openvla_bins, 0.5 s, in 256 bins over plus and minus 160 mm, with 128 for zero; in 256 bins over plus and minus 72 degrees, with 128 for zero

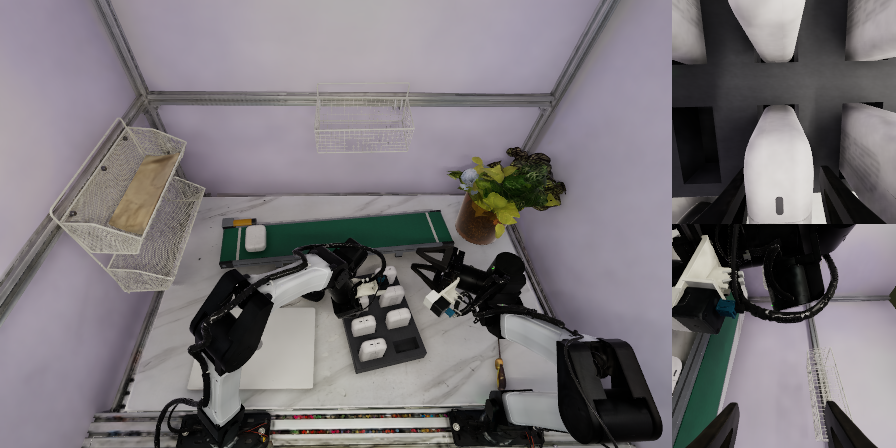R 197 87 786, -91 -33 26, 1 -65 -76, 61. L 42 220 891, 28 57 77, 19 75 -63, 47. Camera 887, 1 -64 -77

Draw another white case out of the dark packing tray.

128 128 128 128 128 128 163 127 127 127 127 128 128 34
